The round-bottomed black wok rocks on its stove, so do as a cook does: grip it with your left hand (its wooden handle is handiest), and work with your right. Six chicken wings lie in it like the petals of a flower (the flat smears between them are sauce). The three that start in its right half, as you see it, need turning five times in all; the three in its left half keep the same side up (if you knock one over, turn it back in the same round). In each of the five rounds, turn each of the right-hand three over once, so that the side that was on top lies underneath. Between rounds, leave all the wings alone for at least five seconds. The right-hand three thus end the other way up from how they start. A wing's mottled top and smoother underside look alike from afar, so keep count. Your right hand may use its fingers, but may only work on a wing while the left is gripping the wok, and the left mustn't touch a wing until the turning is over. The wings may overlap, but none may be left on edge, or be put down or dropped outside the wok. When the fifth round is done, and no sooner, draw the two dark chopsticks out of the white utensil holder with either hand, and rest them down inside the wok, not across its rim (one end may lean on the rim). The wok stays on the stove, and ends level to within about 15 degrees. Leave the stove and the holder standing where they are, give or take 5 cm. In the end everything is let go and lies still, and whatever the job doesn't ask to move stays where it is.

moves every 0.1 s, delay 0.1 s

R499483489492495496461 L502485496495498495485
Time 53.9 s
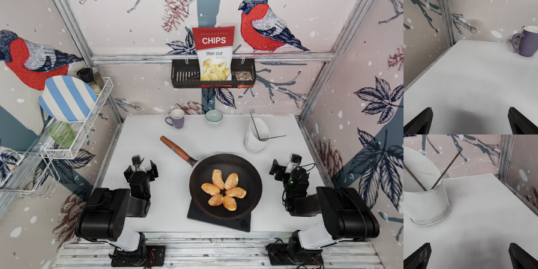C550 R595699370515527595598504483090 L423699370472527592596503529090

R498465478484490492461 L504470493491496489485
R488447466477484487479 L510453491487493483492
R480452458469479484500 L514456488480491480500
R461484444454474482500 L521478482468489478500
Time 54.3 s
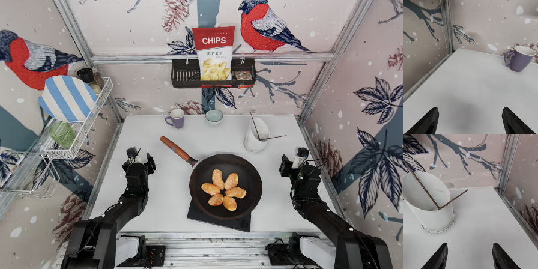C550 R595682367512524596599499488051 L425684371473526593595494530075

R448499431447470480500 L525491476462487478500
R431501422447465480500 L533492475461485477500
R422496417451461480500 L538489476462482478500
R423505419455462480500 L541497479463479480500
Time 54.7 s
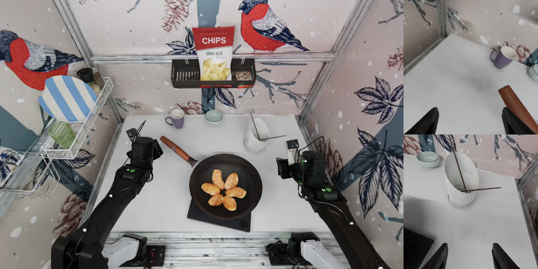C550 R577669354490556582596484523050 L439665372479553582590477538075

R435519426458466480500 L542502481464477483500
R445528437463470482500 L540508484466476485500
R448524446468472485500 L538509487469476487500
R450514455475474492500 L533513490471477489500
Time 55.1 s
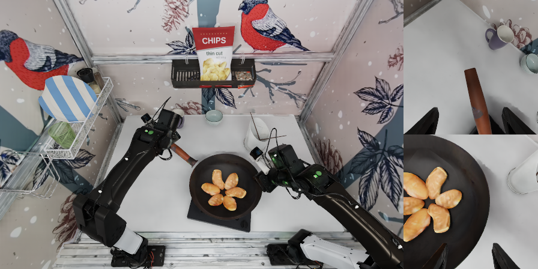C550 R550671335473585546573486567050 L458660375482578560577474558075

R449506461479474497500 L532516493473479490500
R468502473486483500500 L517516487478485495500
R485499483492490500500 L503513480484490499500
R498496490496496501500 L493509475488494502500
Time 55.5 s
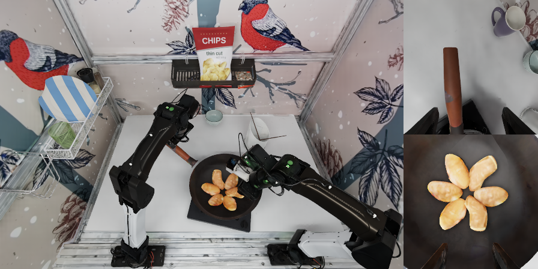C550 R536675326470593522555498584050 L470662380483589541563478574075

R500494493498497501500 L493502481493497502500
R499494495 L495500488496498501500
R500494495 L496499491497499501500
R500494497 L497499493
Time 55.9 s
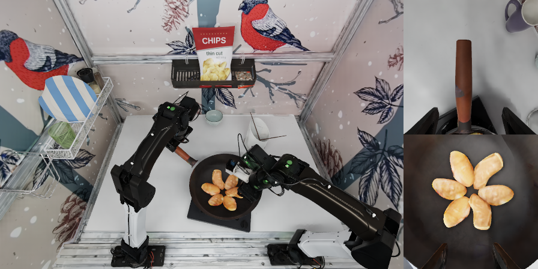C550 R535675324470593519553500585050 L468664376481592535561483578075

R500497497 L498498495
R500498498 L499497497
L500497499
L500497500
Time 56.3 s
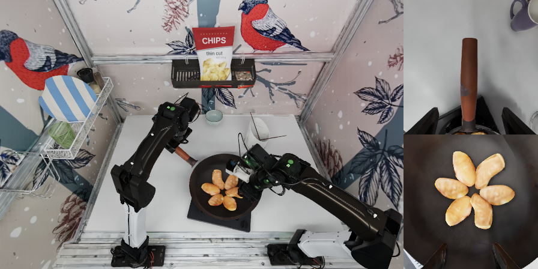C550 R535674324469593518552501585050 L468664374480592533560485578075

L500497501
L500497501
L500497501
L500497501
L500498501
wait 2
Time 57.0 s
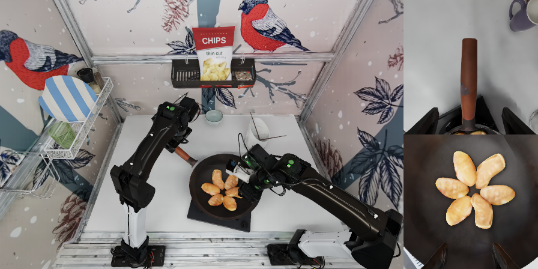C550 R535674323469593518552501585050 L468663374480592533560485578075

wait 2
R495506501495505497504 L501508501497500501494
R491513502490510494500 L503516501495500501494
R487522502484515490500 L504529503492499502488
R487531502479519487500 L506542505489499502490
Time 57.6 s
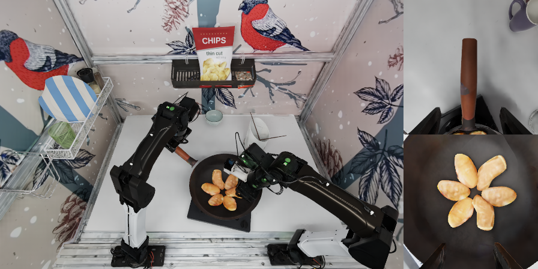C550 R534673324470594517553502585054 L468663374481592533560484578070

R489533500478523484500 L504554507486499503495
R490533498477525483500 L502560508484499503500
R490533495478526482500 L500554508487499502500
R492534494478526480500 L497545508489499501500
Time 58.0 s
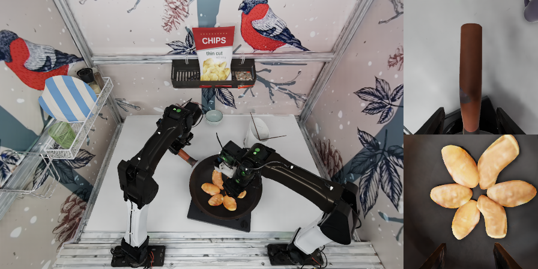C550 R526683326486599500570510571054 L469674375478595523561494579061

R495534492479525479500 L496532506492499501494
R498533490480525477500 L496523505494500501494
R503531487482523477500 L497520503495500501488
R507529486483522477500 L497518502495500501488
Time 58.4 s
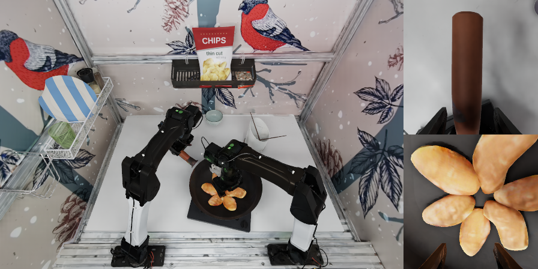C550 R521692327500599484585508552054 L469680376479596520560497580053

R510520486488516482500 L497518502495500501488
R511511488491510487500 L497517501495500502488
R511505490494506491500 L497516501496500502488
R510503492495504493500 L499512501497500501488
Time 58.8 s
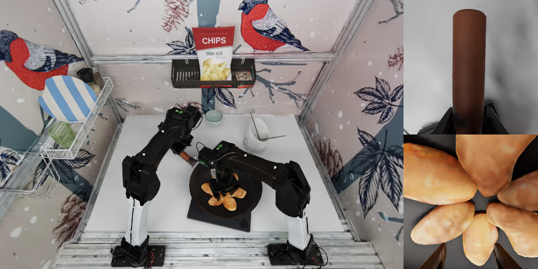C550 R520698326508597475592502539054 L469682376478596517560500580034

R510504493495503493500 L500507502499500500488
R510505493496502493500 L500503502500500500488
R509505494496502494500 L500502502500500500494
R506505496497501496500 L500500502501499501494
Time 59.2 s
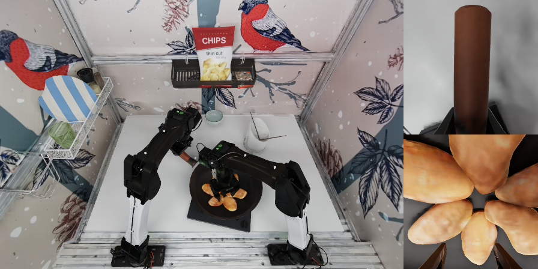C550 R521697325510596473593500537054 L468684375478596514561502580031

R505503497498500497500 L500499502501499501494
R503502498 L499497502502499501504
R502502499 L499496502
R502502500 L499496501
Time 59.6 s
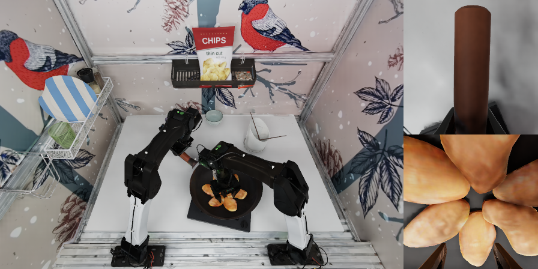C550 R522698324513595471593499537054 L469685375478597514561503579031

L499496501
L499496501
L498496502
L498496502
L498497502
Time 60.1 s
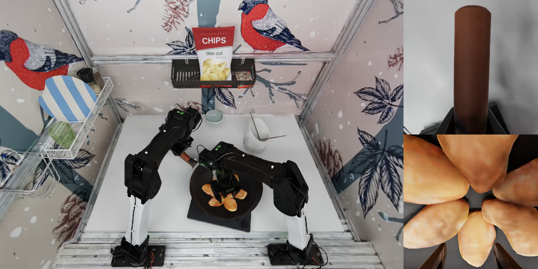C550 R522698324513595471593498537054 L469685375478597514561503579031

L499497501
L498497502
R499499501 L498494502
R499498501501500502500 L497492502503499502500
R498497502 L497488502504499504500
R497496502502500503500 L497485503505499505500
R496496503502500504500 L496482504506499506500
R496496503503499504500 L496483503505499505500
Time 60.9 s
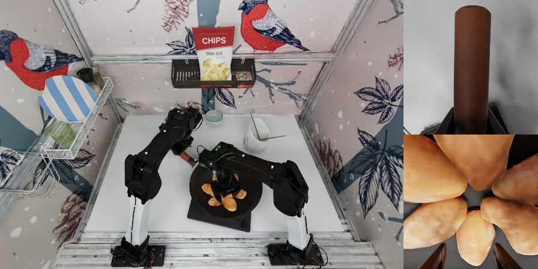C550 R523699323514595470593498537054 L468683376476596516561502579031

R497496503502499504500 L496489502503499504500
R497496502502499504500 L498493502
R497495502502500504500 L498495502
R497495502502499504500 L498496502
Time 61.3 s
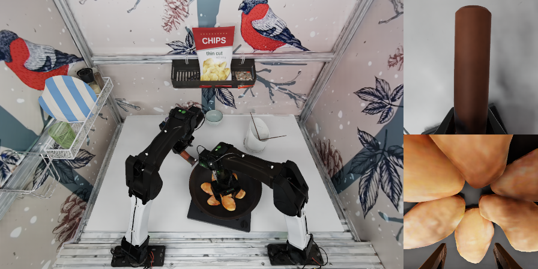C550 R522699324513595471593498537054 L468680376473595518561502579031

R497494502502500503500 L498497502
R497493501502500503500 L498497502
R498494500 L498497501
R499496501 L498498501
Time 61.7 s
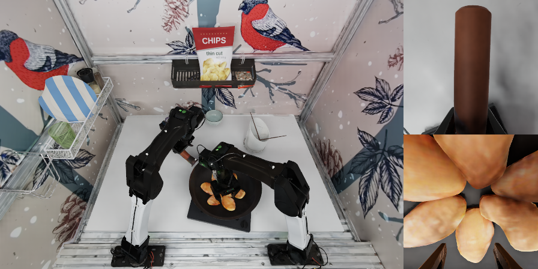C550 R522698324511595472593500537054 L469680376472594518561502579031

L497499501
L498499501
L498499501
L498499501
L498499501
L498499501
L498499501
L498499501
L498499501
R500507497500499500494 L498499501
R502514495501498500494 L498499501
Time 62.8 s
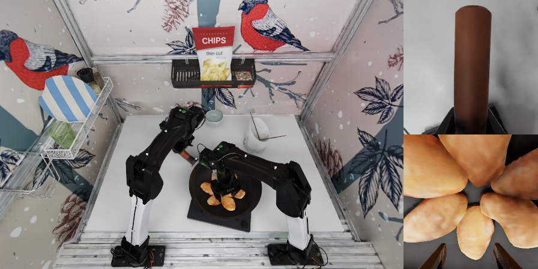C550 R522698324510596473593501537053 L469680376472594518561502579031

R503517493 L498499501
R502514494 L498499501
R499508497 L498499501
R498505497 L498499501
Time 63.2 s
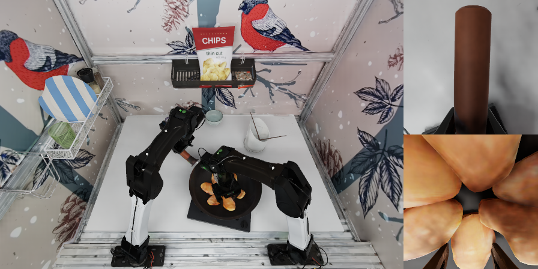C550 R523703323512595472593500537048 L469680376472594518561502579031

R499503497
R498502498
R498501498
R498501498
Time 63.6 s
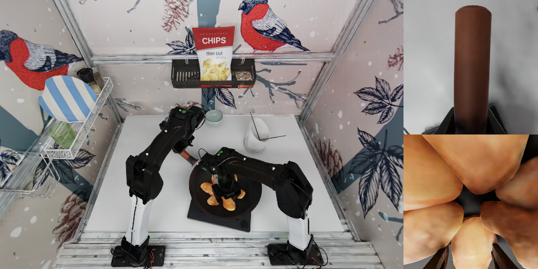C550 R523704322511596473593500538048 L469680376472594518561502579031

R499501498
R499500498
R499500498
R499500498
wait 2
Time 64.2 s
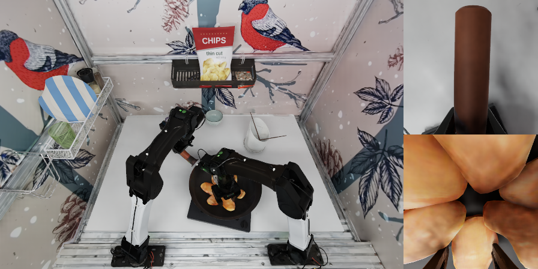C550 R523704322511596474592500539048 L469680376472594518561502579031

R500502499
R501503499499501500500
R501502499
R500502499
hold
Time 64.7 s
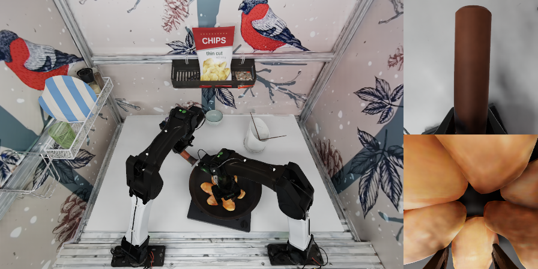C550 R523704322510596474592501539048 L469680376472594518561502579031

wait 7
R500501499499500499494
R500500499499500499494
R500500500499500499488
R501500500499500499488
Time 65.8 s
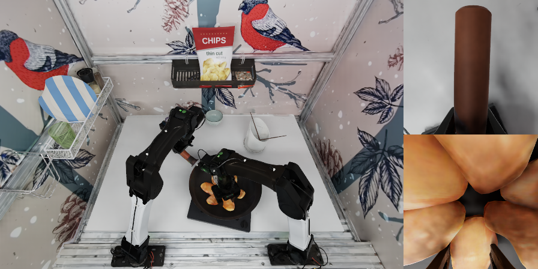C550 R523704322510596474592501538044 L469680376472594518561502579031

R502500500499500499488
R504500500499500498488
R504494502499499498488
R504489504499499497488
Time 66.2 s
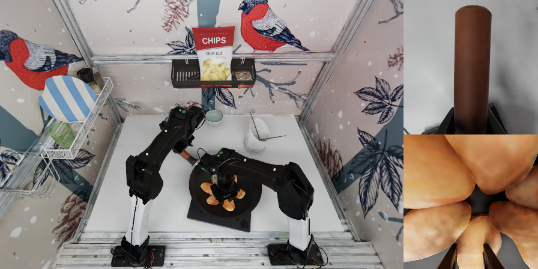C550 R521703322507596474593503538026 L469680376472594518561502579031

R504479509499499496488
R501470513500499497490
R501473512500504507492
R504480509499509516494
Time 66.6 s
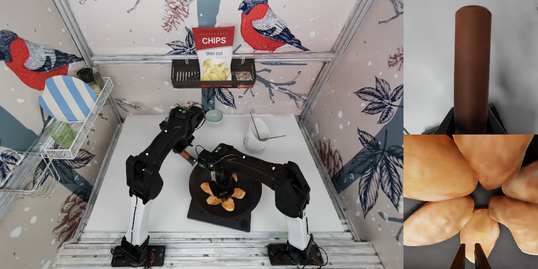C550 R519698324508596473593503537008 L469680376472594518561502579031

R505486505497515525495
R497482506499518534500
R488479509501519540500
R482479510501520542500
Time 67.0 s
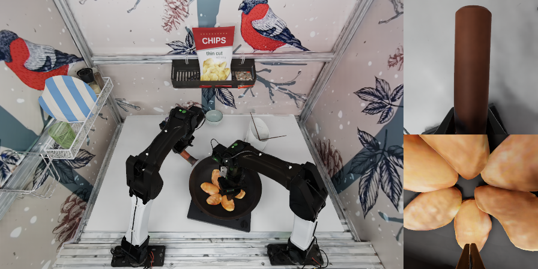C550 R524696323485593467595522520000 L469680376472594518561502579031

R480482510500519540504
R479484509499518539500
R480484510502512529500
R482483512504506520500
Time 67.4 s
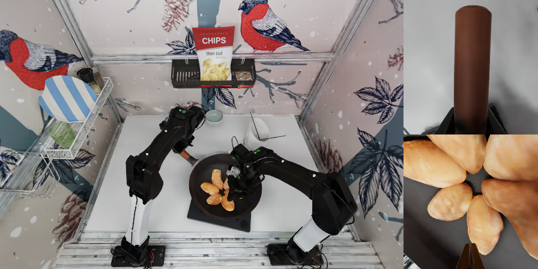C550 R524695322450581468586552498000 L469680376472594518561502579031

R484482513506502513500
R489485512507501510500
R493488510506501507500
R495489509506501506500
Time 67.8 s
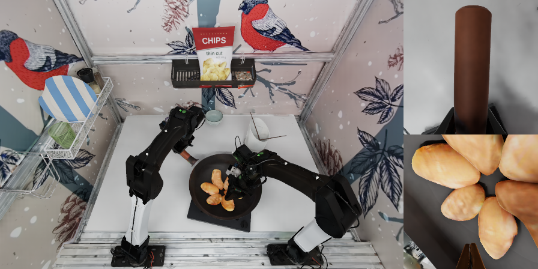C550 R521693323442576470580559494000 L469680376472594518561502579031

R497490507505501504500
R498493505504500503500
R499497503
R500499502
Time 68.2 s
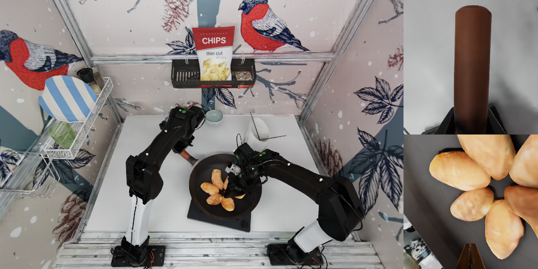C550 R520691324438574473577563497000 L469680376472594518561502579031

hold
hold
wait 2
R501502500502494487540
R502504499504489474540
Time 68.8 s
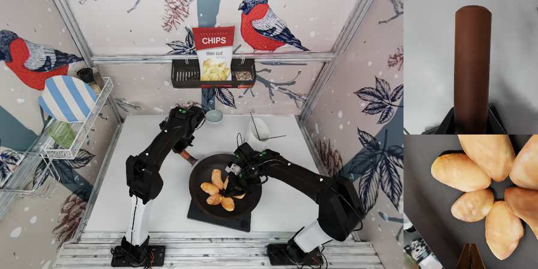C550 R520690325438574474577564497000 L469680376472594518561502579031

R505513499506484460539
R511526492505481449516
R522534489503482444508
R529533489503483443500
